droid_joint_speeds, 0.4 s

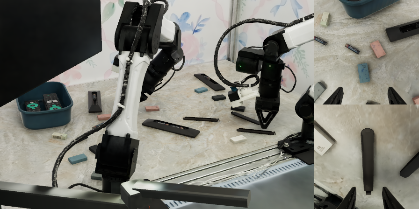R joints 34 60 32 -60 0 -15, 115 -228 39, 2 1 -100, 76 -66 1, 38. L joints -45 121 96 -70 -40 -99, 346 106 89, 40 49 -77, 78 -62 1, 60. Camera -829 658 639, 80 -44 -40, -48 -88 1

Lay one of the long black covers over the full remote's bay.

[0.00, 0.06, -0.12, 0.17, 0.00, 0.00, 0.59, 0.00, 0.00, 0.00, 0.00, 0.00, 0.00, 0.33]
